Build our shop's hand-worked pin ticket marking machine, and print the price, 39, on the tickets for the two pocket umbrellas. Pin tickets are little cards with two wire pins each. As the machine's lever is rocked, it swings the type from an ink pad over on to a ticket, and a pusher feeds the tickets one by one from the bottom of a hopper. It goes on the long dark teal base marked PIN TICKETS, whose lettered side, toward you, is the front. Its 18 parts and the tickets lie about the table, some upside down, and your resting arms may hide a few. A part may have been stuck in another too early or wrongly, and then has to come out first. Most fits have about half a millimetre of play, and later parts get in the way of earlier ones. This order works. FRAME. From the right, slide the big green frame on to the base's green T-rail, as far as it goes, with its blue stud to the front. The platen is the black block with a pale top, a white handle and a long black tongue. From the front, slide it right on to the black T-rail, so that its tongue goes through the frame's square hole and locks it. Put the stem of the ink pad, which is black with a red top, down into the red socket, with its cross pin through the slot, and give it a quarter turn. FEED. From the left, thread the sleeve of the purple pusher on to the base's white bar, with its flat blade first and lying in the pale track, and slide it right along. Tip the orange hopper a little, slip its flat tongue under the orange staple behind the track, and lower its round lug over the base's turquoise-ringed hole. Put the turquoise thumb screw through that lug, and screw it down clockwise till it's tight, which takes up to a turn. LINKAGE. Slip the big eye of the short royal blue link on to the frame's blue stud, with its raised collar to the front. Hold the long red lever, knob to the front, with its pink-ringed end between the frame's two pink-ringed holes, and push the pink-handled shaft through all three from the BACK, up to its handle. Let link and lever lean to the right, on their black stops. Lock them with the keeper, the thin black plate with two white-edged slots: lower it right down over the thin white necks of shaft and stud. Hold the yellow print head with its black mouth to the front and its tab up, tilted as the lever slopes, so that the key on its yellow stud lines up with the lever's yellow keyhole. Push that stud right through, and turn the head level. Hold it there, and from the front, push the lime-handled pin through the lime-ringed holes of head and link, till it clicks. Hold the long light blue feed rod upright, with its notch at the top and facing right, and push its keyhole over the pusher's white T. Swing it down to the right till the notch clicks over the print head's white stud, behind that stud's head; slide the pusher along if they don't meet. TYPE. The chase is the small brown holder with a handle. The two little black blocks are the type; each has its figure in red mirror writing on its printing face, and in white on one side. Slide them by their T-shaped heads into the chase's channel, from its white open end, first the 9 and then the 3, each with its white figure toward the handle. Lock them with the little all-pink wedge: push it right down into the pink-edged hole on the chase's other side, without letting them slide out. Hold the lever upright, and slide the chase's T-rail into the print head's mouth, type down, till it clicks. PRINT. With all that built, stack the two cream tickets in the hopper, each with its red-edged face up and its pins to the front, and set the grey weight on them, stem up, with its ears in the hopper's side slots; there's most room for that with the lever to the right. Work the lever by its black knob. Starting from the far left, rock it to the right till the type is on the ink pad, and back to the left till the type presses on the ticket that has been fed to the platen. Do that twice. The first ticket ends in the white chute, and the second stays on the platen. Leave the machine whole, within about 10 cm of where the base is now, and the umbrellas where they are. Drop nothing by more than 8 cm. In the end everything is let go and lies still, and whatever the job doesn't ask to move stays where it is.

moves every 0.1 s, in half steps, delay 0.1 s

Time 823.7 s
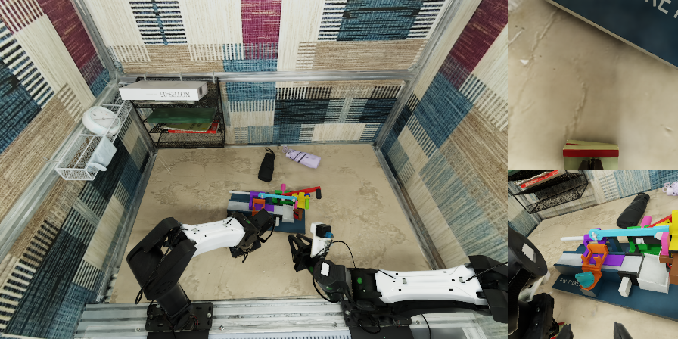C550 R526673326456527586586541531029 L484711331492598521594500534017

L500494500500500500535
L500496500500500500513
L501496502500500500507
L501496502
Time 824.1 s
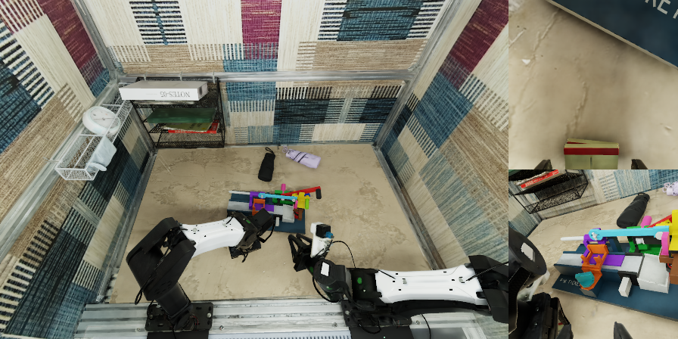C550 R526673326456527586586541531029 L484711331492598521594500534052

L501496502
hold
hold
hold
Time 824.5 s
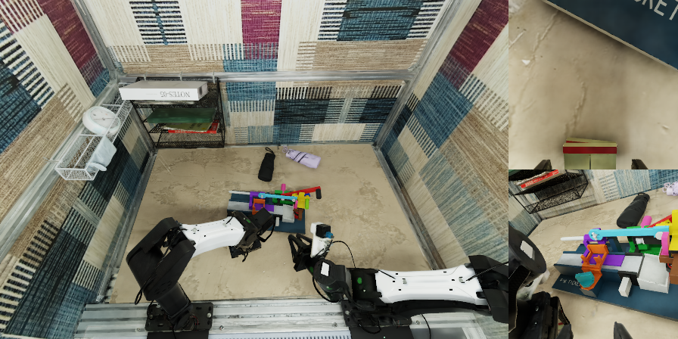C550 R526673326456527586586541531029 L484710331492598521594500534052

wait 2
L501504502
L503508500
L502512499
L502518499
L500518497
L499518496
L496518495
L495518494
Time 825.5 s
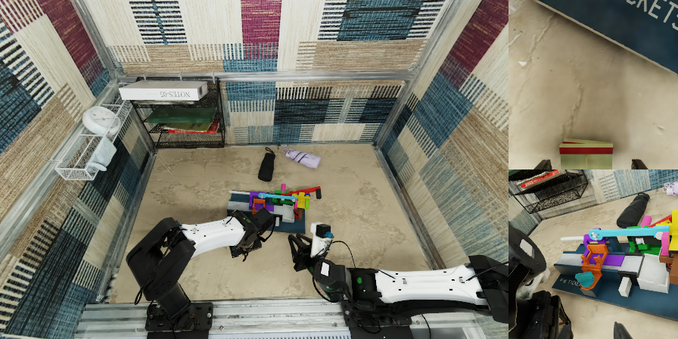C550 R526673326456527586586541531029 L485710331493597521594499534052

L494518492
L494516492
L495514494
L497508497
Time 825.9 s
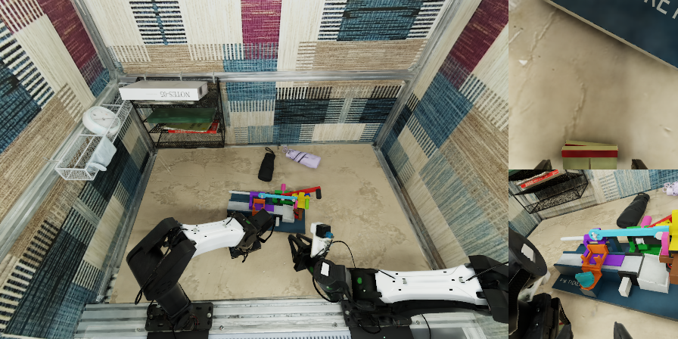C550 R526673326456527586586541531029 L484712331493598521594500534052

L500504497
hold
hold
L499502498
L500502500
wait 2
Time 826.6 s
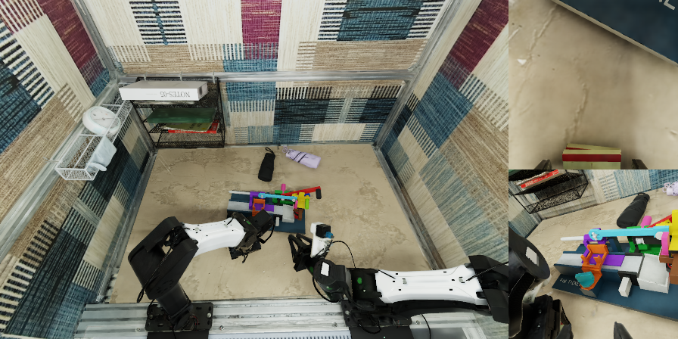C550 R526673326456527586586541531029 L484713331492598520594501534052

hold
hold
L500500500500500500495
L500500500500500500495
L500500500500500500495
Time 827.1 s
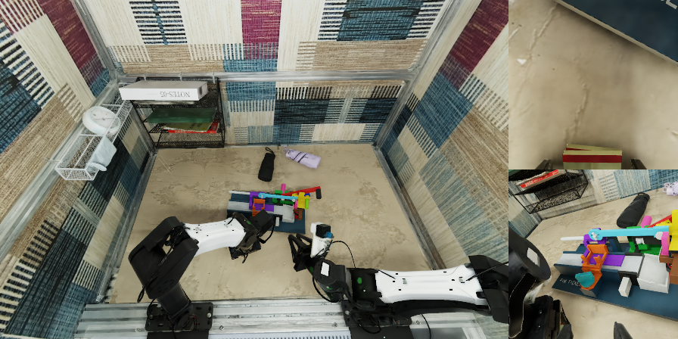C550 R526673326456527586586541531029 L484713331492598520594501534048

L500500500500500500495
L500500500500500500495
L500500500500500500495
L500500500500500500495
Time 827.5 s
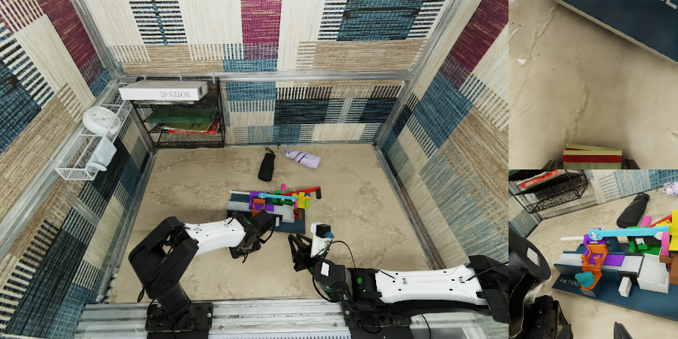C550 R526673326456527586586541531029 L484713331492598520594501534042

L500500500500500500495
hold
hold
hold
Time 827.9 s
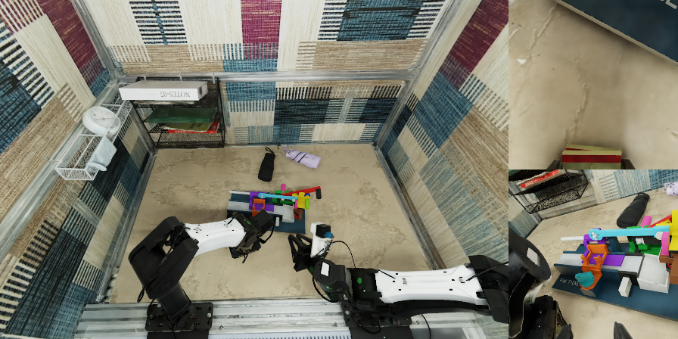C550 R526673326456527586586541531029 L484713331492598520594501534037

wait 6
L500500500500500500495
L500500500500500500495
L500500500500500500495
L500500500500500500495
L500500500500500500495
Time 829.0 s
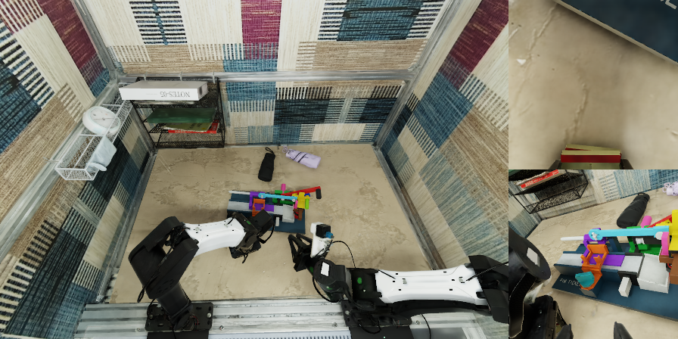C550 R526673326456527586586541531029 L484713331492598520594501534035

L500500500500500500508
hold
hold
hold
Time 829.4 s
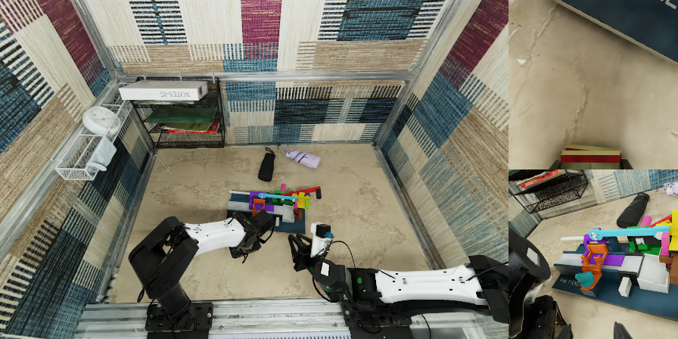C550 R526673326456527586586541531029 L484713331492598520594501534035

L499490498
L499478496498500501500
L500472497
L503466500
L505468503
L507472505
L504476505
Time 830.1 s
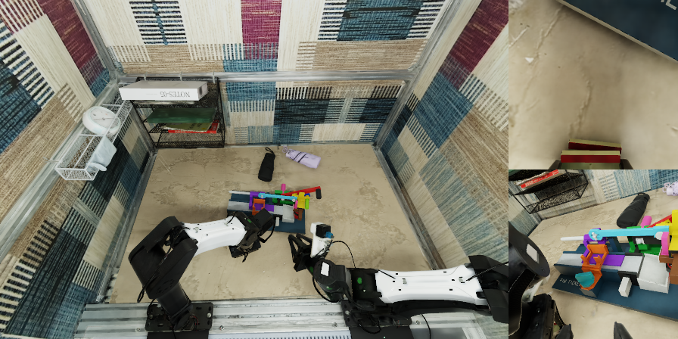C550 R526673326456527586586541531029 L484711330490598519594503534035

L504478505
L505478503505500496500
L507480505505500496500
L503488503
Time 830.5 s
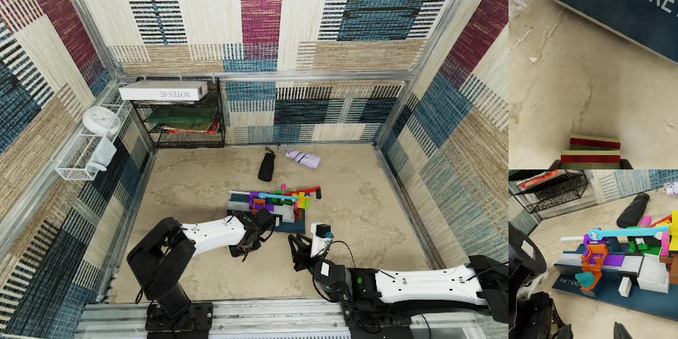C550 R526673326456527586586541531029 L484709330491598520594501534035

L501496502
hold
hold
L501486504497508503500
L503472510492514506500
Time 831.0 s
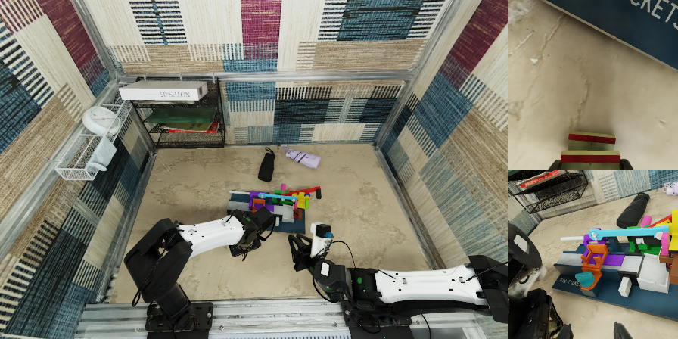C550 R526673326456527586586541531029 L484708331492598520594501534035

L519444531492522506500
L527426545492526506500
L529418556494532505500
L525416560492538506500
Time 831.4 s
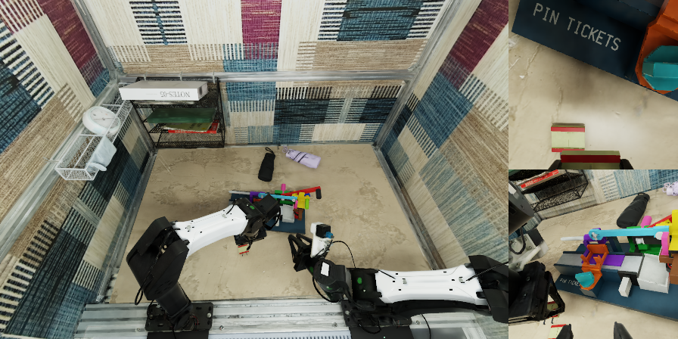C550 R526673326456527586586541531029 L491694339496597523597498524035

L519440563492538506500
L517464564494538505500
L516488562495536507500
L512502545494530505500
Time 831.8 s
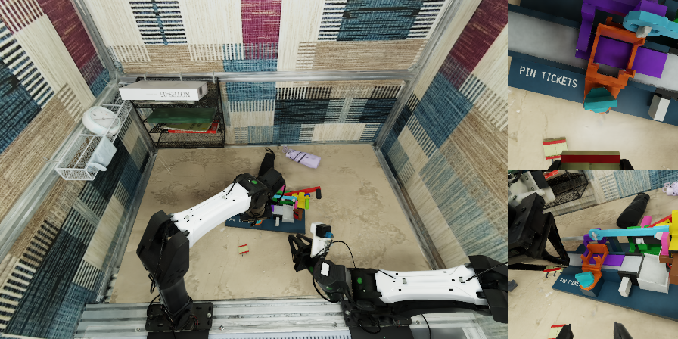C550 R526673326456527586586541531029 L496682351500597526600498509035

L514522554495530504500
L513536559495530504500
L513542559497526505500
L515546558500524503500
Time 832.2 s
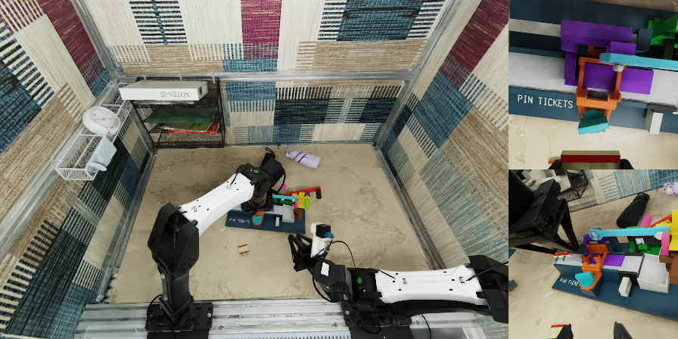C550 R526673326456527586586541531029 L497684358500597524600501498035

L515540552502520499500
L516534550503518497500
L513534547502512496500
L512534539502510496500
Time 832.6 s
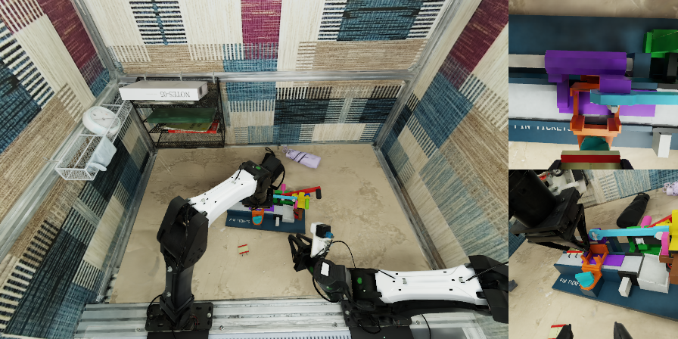C550 R526673326456527586586541531029 L498688363500597524600502490035

L510534533502508496500
L509532532502506496500
L509530529
L506534526
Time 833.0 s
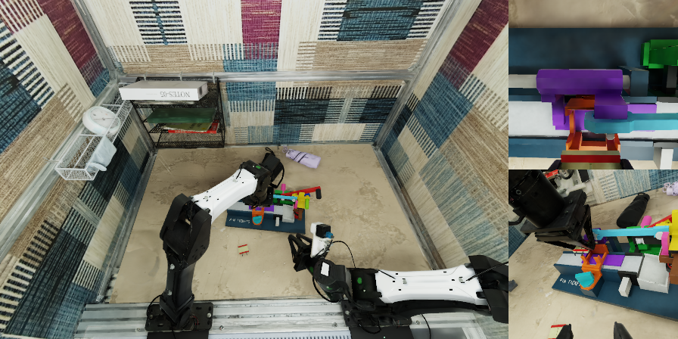C550 R526673326456527586586541531029 L499690366501597525599502489035

L505536525
L505536525499502498500
L504532520
L504530517
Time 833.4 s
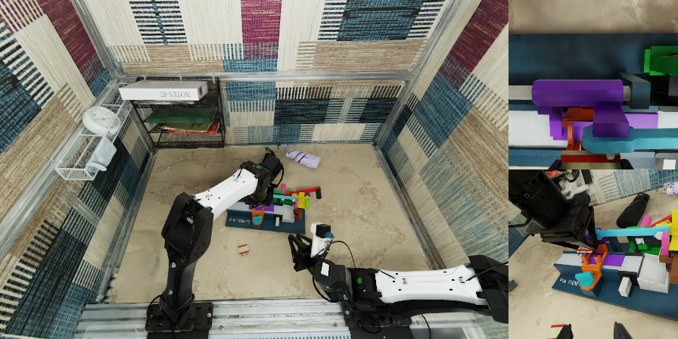C550 R526673326456527586586541531029 L499692367501597525599502488035

L504522517
L504518517
L504518517
L504518517
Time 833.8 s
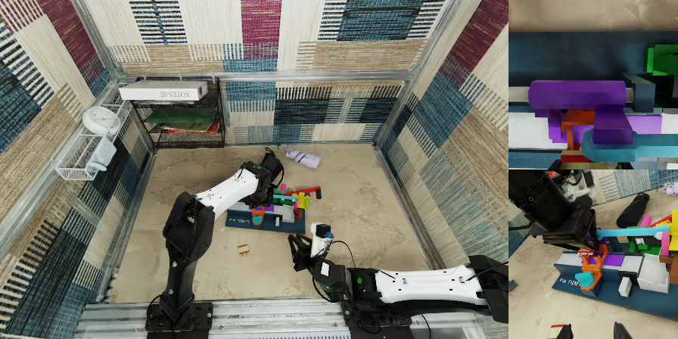C550 R526673326456527586586541531029 L499693367501597525599502488035

L504516515
L505510509
L504502505
L504498502
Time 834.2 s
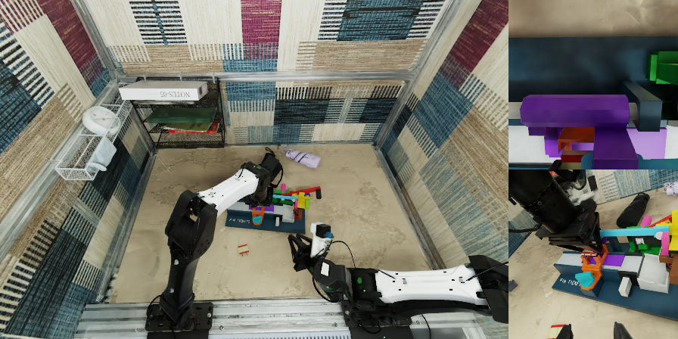C550 R526673326456527586586541531029 L500695369502597524599501488035

hold
hold
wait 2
L499502498496500501500
L499504498493500501500
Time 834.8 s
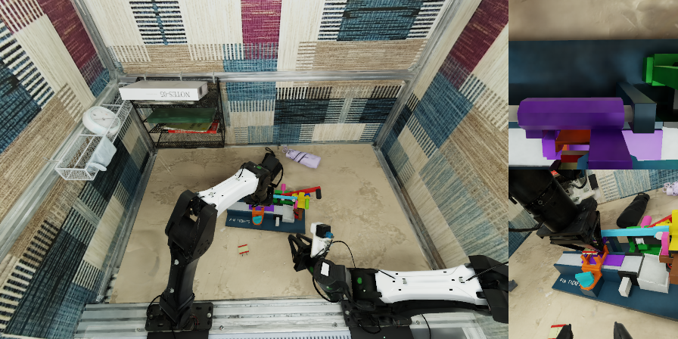C550 R526673326456527586586541531029 L500694370503597525599500487035

L497510497493500501500
L494516492494500502500
L491520489495500504500
L492522491495502504500
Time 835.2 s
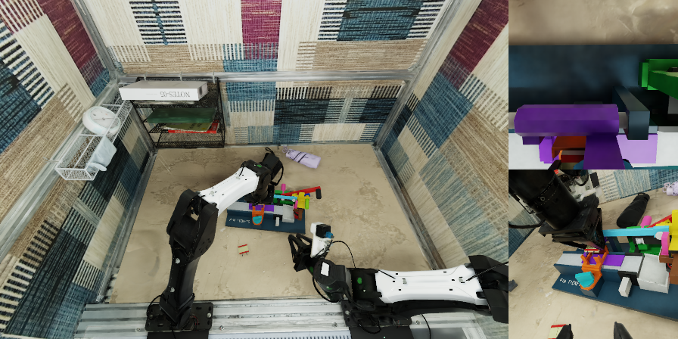C550 R526673326456527586586541531029 L501694370504597524599499488035

L491526489495502504500
L491530489494500505500
L491528489494500505500
L491524489495500504500
L491522489
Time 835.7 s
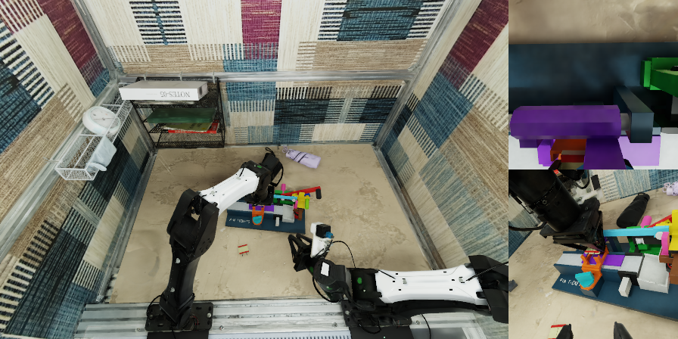C550 R526673326456527586586541531029 L501695370503597524599500487035

L491522489495500504500
L491522489495500504500
L491522489495500504500
L491522489495500504500
L491522489495500504500
L491522489494500505500
L491522489494500505500
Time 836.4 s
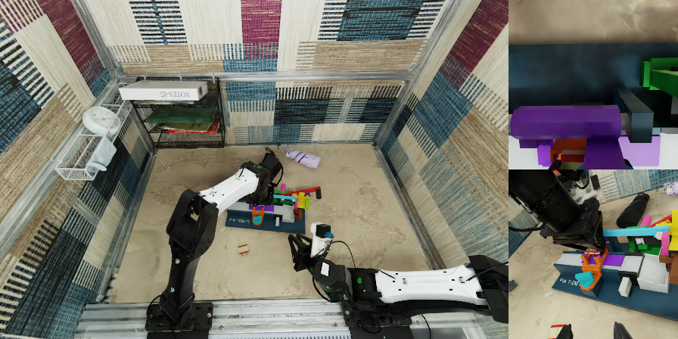C550 R526673326456527586586541531029 L501695370504597525599499487035

L491522489494500505500
L491522489494500505500
L491522489494500505500
L492508491494500505500
L492494494494500502500
L492496491494500502500
L491496486493502504500
L492496488495500504500
L492496488495500504500
L494496490
L492496488495500504500
L492496488495500504500
L492496488495500504500
L494496490
L494496490
L495496491
L502496499
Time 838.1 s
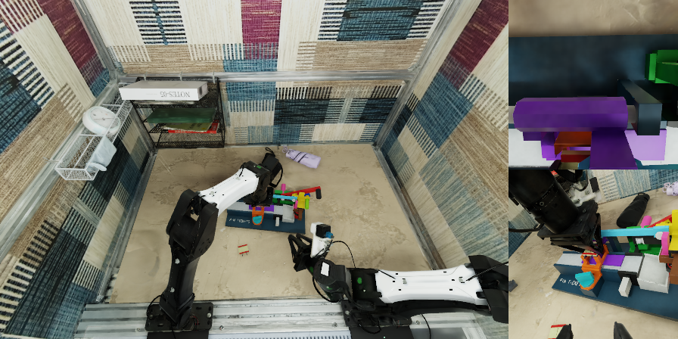C550 R526673326456527586586541531029 L499696369502598522599501487035

L505494503
L504494502
L504494505
L504496505
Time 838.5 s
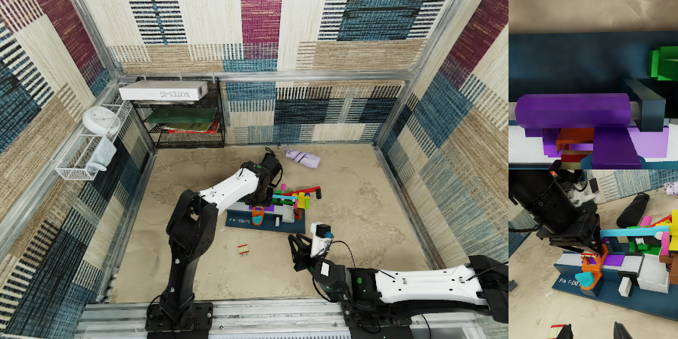C550 R526673326456527586586541531029 L499696369502598522599501487035

L504496505
L504498505
L505498506
L504498507
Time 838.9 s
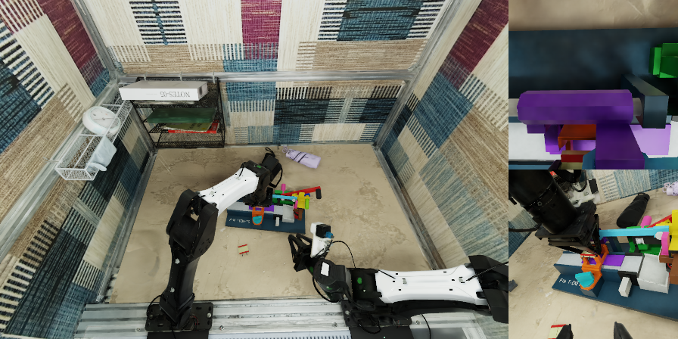C550 R526673326456527586586541531029 L499695368501598521599502487035

L504498507
L504496505
L505492503
L502494506
L501494510
L502494509
L504494507
L502496506
L502496506
L502496506
L502496506
L501498504
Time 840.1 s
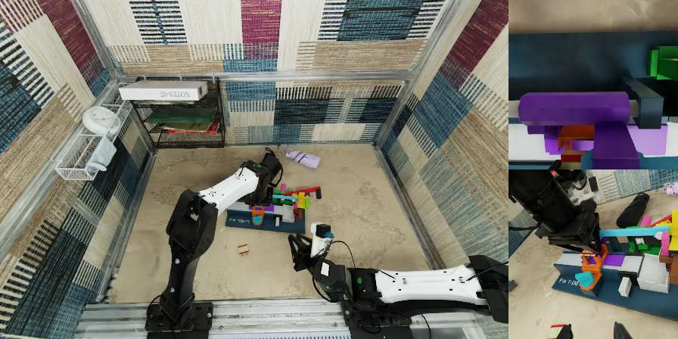C550 R526673326456527586586541531029 L499695369502598522599501487035

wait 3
L500502500
L499506498
L499508498
L499510498497500500500
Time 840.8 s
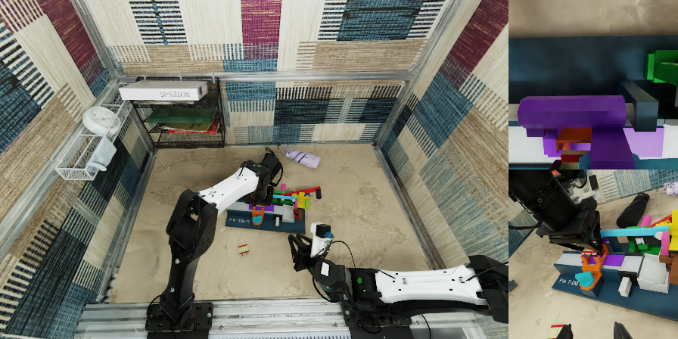C550 R526673326456527586586541531029 L500695369503597523599500487035

L495514497
L495516494
L495516494
L495516494
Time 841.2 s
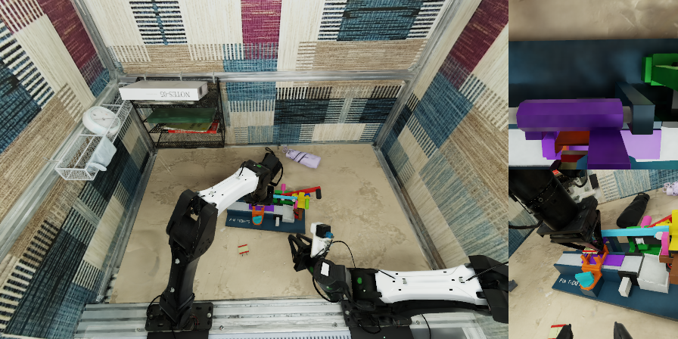C550 R526673326456527586586541531029 L500694370503597523599500487035

L494516492
L494516492
L494516492
L495514494
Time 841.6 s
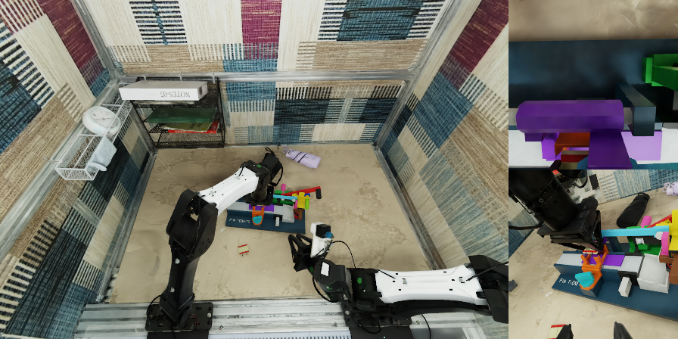C550 R526673326456527586586541531029 L500695370503597523599500487035

L496508495
hold
hold
hold
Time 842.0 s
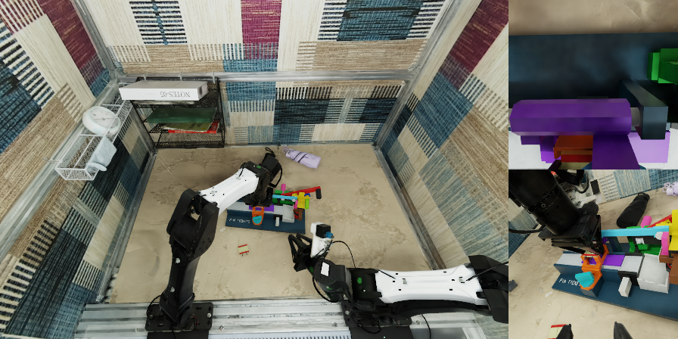C550 R526673326456527586586541531029 L499697369503598521599500487035

hold
L500502500
L501506502
L501510502
L500514500
L500512500
L500508500
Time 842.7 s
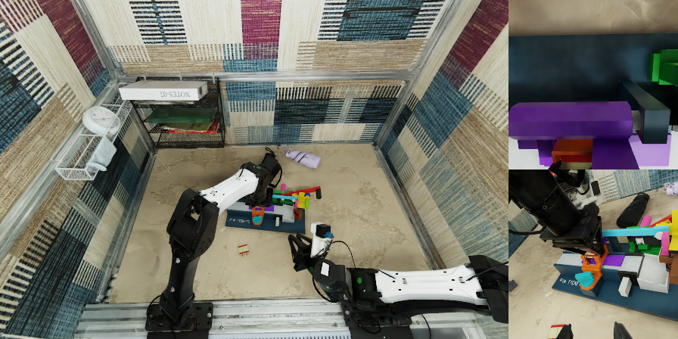C550 R526673326456527586586541531029 L499697369503598522599500487035

L500508500
L499508498
L499508498
L499508498
L499508498
L500508500
L500506500
L500506500
L499506498
L499506498
L500506500
L500504500500500500504
L500500500
L500500500500500500516
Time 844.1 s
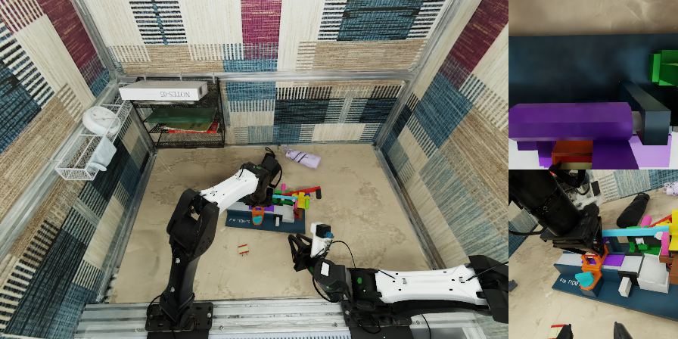C550 R526673326456527586586541531029 L499698369503598522599500487035

L500500500500500500516
L499498498500500500511
L500488500
L501484502
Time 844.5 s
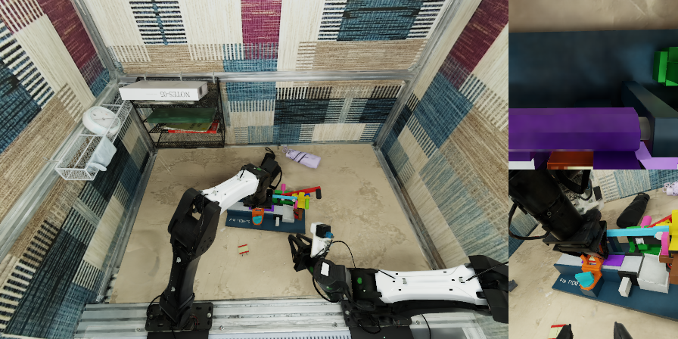C550 R526673326456527586586541531029 L499700369502598521599501487049

L501484502
L501484502
L501484502
L501484502
L501484502
L501484502
L501484502
L503486503
L504488505
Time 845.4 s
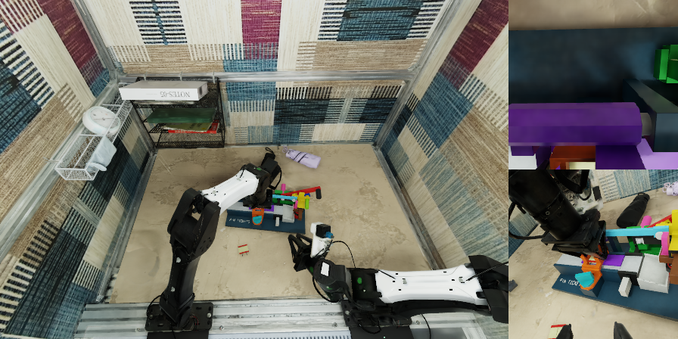C550 R526673326456527586586541531029 L499699369502598520599501487050

L504492505
L503496503
hold
hold
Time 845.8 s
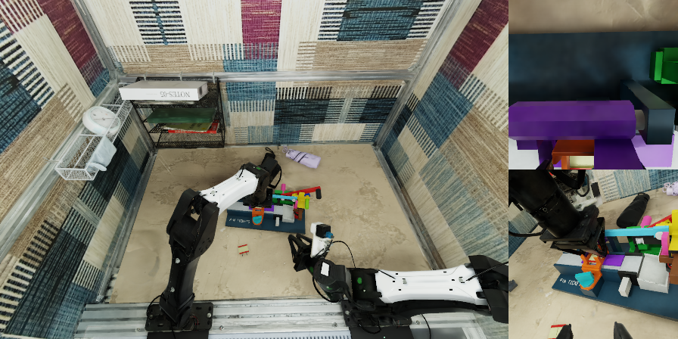C550 R526673326456527586586541531029 L499698369503598521599500487050

hold
L500484497498500501500
L498468491
L497454481498498501500
L494450468498496501500
L491460452496490501500
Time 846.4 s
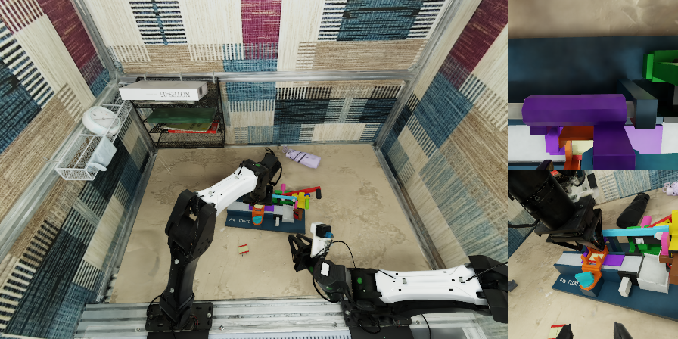C550 R526673326456527586586541531029 L499692368503597522599499487050

L489470444496484501500
L491484427494476500500
L483498412493470501500
L475522406491468502500
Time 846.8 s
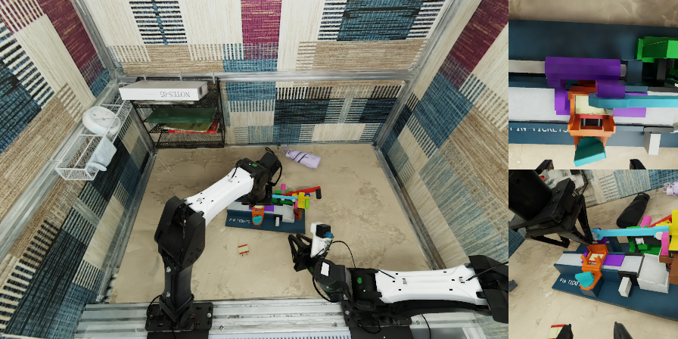C550 R526673326456527586586541531029 L498684360505597523600496496050

L472538408491468502500
L475544424493470504500
L478556437495474504500
L478564443497476503500
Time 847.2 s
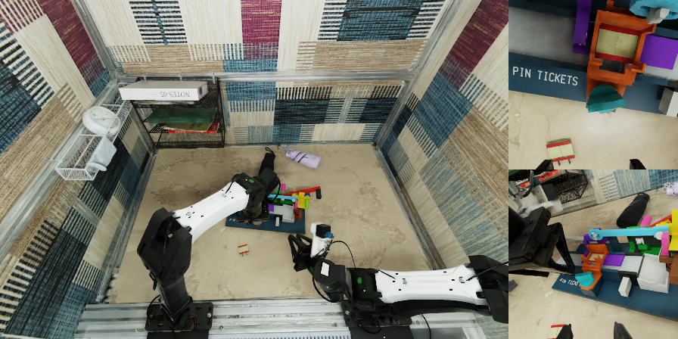C550 R526673326456527586586541531029 L494688346502598519600496509050

L475568443498478504500
L475564448500480503500
L479556457501482502500
L480550464501486502500
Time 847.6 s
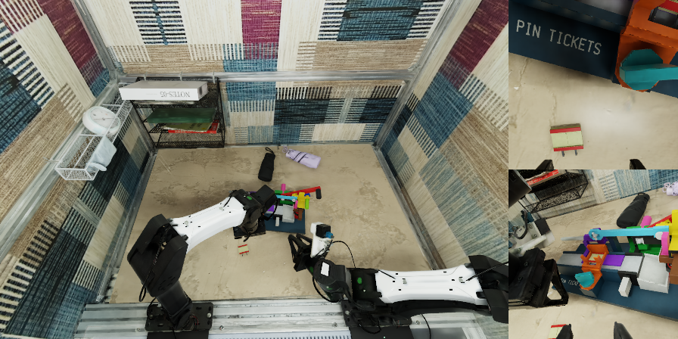C550 R526673326456527586586541531029 L489697337499599517598498517050

L484542475500488503500
L486536478501492504500
L486534480500494506500
L483532477500494506500
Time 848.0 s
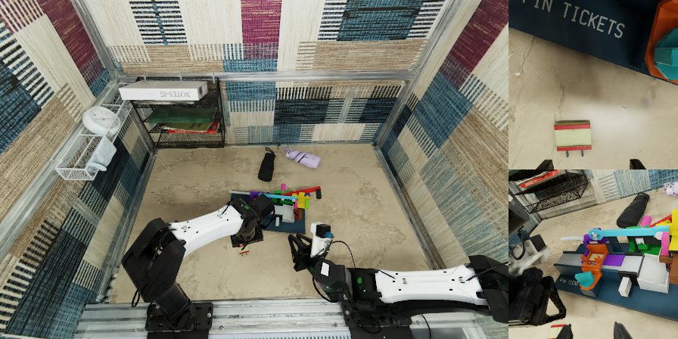C550 R526673326456527586586541531029 L488701334499599517598497522050

L482530479498494507500
L482528479498496507500
L486524483498498507500
L485526482498498507500
